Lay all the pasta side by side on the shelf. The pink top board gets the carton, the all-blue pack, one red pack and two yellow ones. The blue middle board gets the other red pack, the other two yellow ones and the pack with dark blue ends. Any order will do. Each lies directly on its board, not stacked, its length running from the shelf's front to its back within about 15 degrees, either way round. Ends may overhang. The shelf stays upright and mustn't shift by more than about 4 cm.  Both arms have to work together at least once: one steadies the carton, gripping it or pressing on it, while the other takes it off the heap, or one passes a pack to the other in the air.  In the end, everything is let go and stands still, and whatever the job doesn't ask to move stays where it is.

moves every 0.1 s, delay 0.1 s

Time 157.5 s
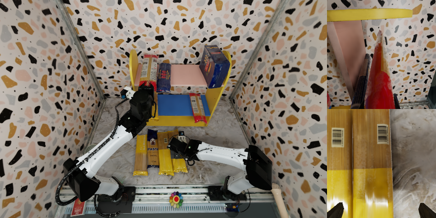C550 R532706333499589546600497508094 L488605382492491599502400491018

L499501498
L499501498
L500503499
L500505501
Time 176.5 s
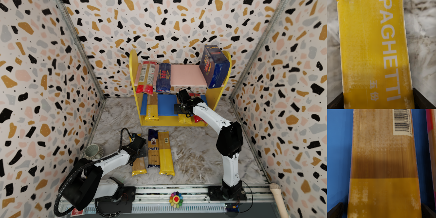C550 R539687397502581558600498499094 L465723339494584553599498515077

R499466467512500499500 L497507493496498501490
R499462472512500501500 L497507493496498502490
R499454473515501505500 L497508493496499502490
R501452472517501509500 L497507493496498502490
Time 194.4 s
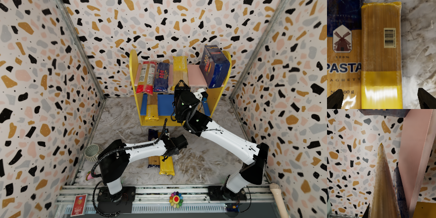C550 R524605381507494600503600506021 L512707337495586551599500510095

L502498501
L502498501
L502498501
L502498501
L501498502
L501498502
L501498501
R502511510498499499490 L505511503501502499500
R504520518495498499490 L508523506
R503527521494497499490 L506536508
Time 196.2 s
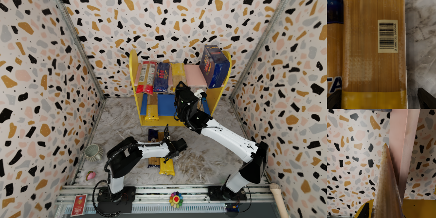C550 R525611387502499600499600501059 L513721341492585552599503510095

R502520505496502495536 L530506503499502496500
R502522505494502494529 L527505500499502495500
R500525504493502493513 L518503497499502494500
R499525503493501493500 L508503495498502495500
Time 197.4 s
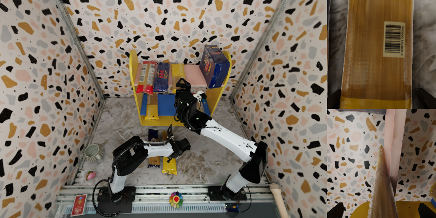C550 R526618388504503600504600497094 L518723343495584554600500509095

R498501501 L497512495496503500500
R498497500 L498512495496503500500
R498496500502500502500 L497512495496503500500
R498497500 L498512495496503500460
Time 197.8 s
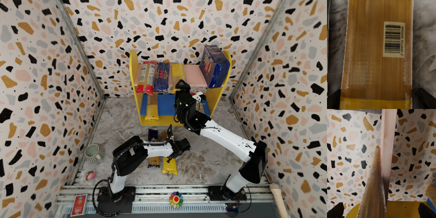C550 R526619388504504600505600496094 L518723343495584554600501509095

R498496500502500502500 L497512495496503500460
R499497501 L497512494496502500460
R499498501 L496512494496502500460
L496511494496502500460
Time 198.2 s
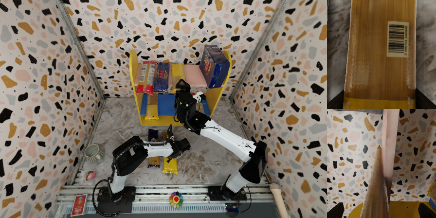C550 R526618388504502600503600498094 L519723343496584554600500508081

L496511494496502500460
L496511494496502500490
L496511494496502500490
L496512494496502500490
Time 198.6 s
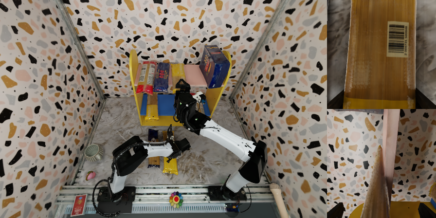C550 R526618388504502600503600498094 L519723343496584555600500508081

L496512494496502500490
L496512494496502500490
L496511494496502500490
L496512494496502501490
L496512494496502501490
L496511494496502500490
L496511494496502500490
L496511494496502501490
L496511494496501501490
L496511494496501501490
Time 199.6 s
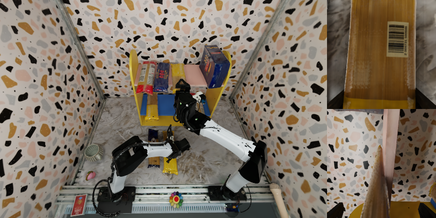C550 R526618388504502600503600498094 L519723343497584555600499507081

L496511494495501501490
L496512494495501501490
R500502485 L498499493496501500490
R500503470 L499486492496501500490
R501502457 L499477489497501498490
R505490449503500502500 L500467487497501496490
R511482456504501504500 L500463487498501494490
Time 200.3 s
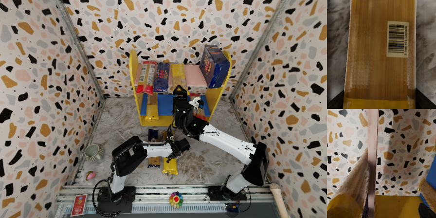C550 R523623379502505600507600495094 L518722341496585552600500507081

R514483458507501501500 L501462487502499487490
R515486460509500498500 L502462488506498479490
R517487458513498493500 L503463487509497473490
R519481458517496490500 L508462489510497468490
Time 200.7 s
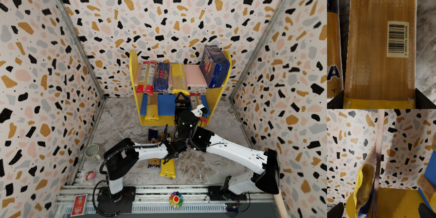C550 R525624366499499600511599501094 L513719334503587548599493507081

R521474458521494489500 L512458492513496465490
R521470458523493489500 L513455494514495463490
R518470461522493490500 L501452497515494471490
R514471464521492490500 L491450501515493478490
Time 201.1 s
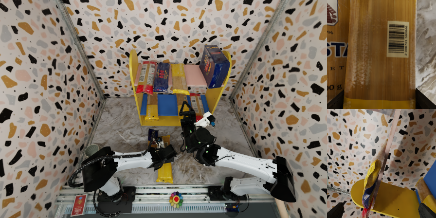C550 R531622353492483598525595518094 L510714327522581554595469508081

R511474468519492491500 L486450505516492483490
R509477469518492490500 L480450509517492491490
R508480469517492490500 L473452512517491498490
R507482469517492489500 L467454514517490503490
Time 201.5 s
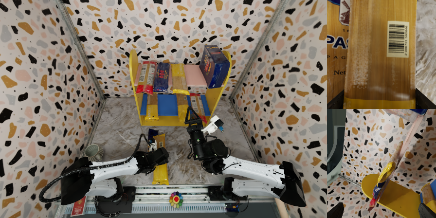C550 R534618345484470594532588534094 L502706326524576560592463509081

R504485476513493492500 L475462514515492502490
R504486475514493491500 L473461515516492506490
R504487471515492489500 L469460516516492509490
R504490470515492489500 L468458518517492509490
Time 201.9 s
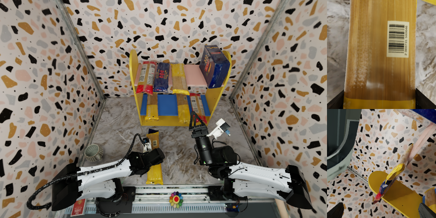C550 R537617338476462589539581545094 L492703325513575564596474511081

R506487467516491489500 L465452519518491510490
R505487466517491488500 L464447521520491511490
R503490469516492488500 L467448521520491510490
R497495473515493488500 L463449520520491512490
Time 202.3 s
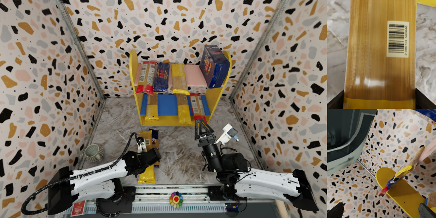C550 R541613329467452582541570558094 L481699327500572569598487514081

R489501476513493487500 L459450519520491514490
R487503480511494489500 L462452518519492514490
R478508486509495492500 L460450518520492515490
R472512491507496495500 L457449518520492516490
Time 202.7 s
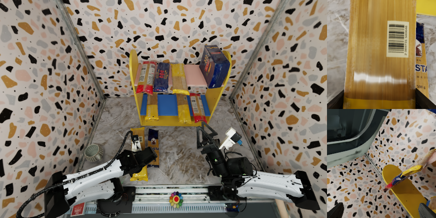C550 R539615323460448576545561565094 L470694328486567573598501518081

R471513494505496497500 L460450517520492515490
R472512495504497499500 L457448516521492517490
R479506496504497503500 L456448515521492519490
R487499495504497506500 L458450515520492518490
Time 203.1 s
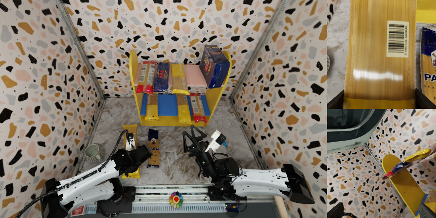C550 R526624324454452575550556567094 L458689331474559576596514523081

R495494495503497506500 L455450513520492519490
R502490494503497506500 L452451512520492521490
R504488493503497506500 L455454511519492521490
R503490494503497504500 L455453511519492522490
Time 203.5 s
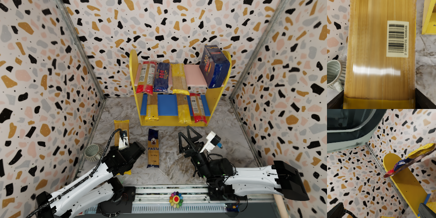C550 R525624324456450574548556567094 L446683333462549579592526528081

R501492494503497503500 L456450511520491522490
R500493495502497502500 L459449511520491520490
R500494495502498502500 L466439511521492518490
R500495496 L474428512523493515490
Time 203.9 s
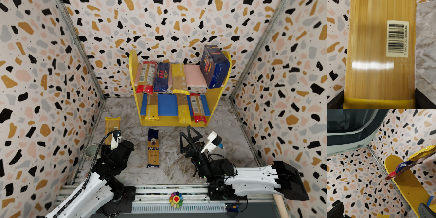C550 R525623324456448573547556568094 L433678334452536580585540533081

R500496497 L483434511522494510490
R500497499 L499435508522495501490
L513434506522496494490
L521428505523497489490
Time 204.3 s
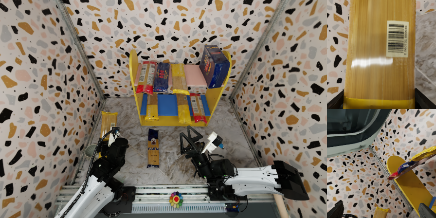C550 R525622323455447572545556569094 L433670338452528583582548532081

L525428502523496483490
L522434498522494479490
L522441496520493478490
L511452495518492482490
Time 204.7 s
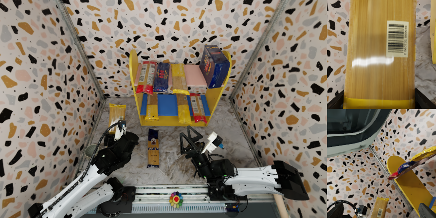C550 R525622323455447572545556569094 L448658341462529588590534528081

L511454494517492482490
L514454495517493482490
L521446496518495479490
L512450498518494482490
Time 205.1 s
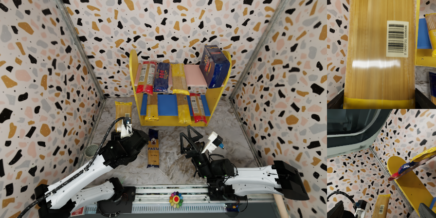C550 R525622323456447572545556569094 L460653341468533589594522526081

L511451498518494482490
L514452499517495482490
L523448500517497481490
L515452501516496483490
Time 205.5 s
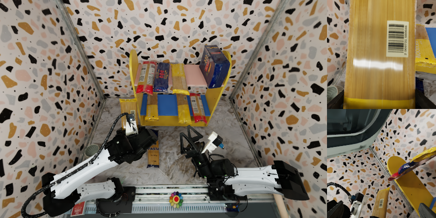C550 R525622323456447572545556569094 L470647341474534590597508524081

L514453500516497482490
L516452500515498482490
L525448501515500480490
L519453502514498482490
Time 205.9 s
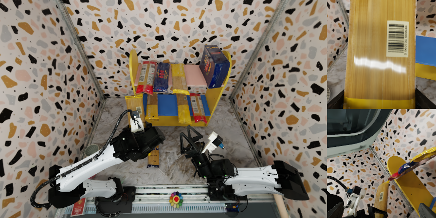C550 R525622323456447572545556569094 L479641341481533592598495522081

L519455502513499481490
L521454501513499479490
L529450501513501476490
L522453501513500478490
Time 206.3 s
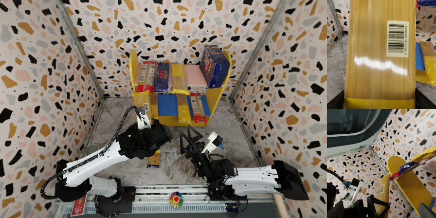C550 R525622323456447572545556569094 L489635342488533594597485518081

L522453502513500477490
L524451502512500476490
L531445502513501474490
L525449502512500475490
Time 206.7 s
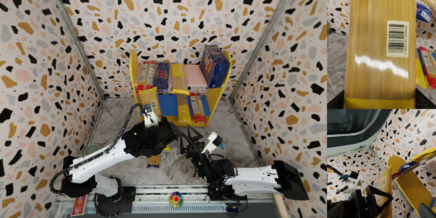C550 R525622323456447572545556569094 L500630343496532595596474513081

L524449501512500475490
L522449501511500475490
L524446501511501474490
L521447501511500474490
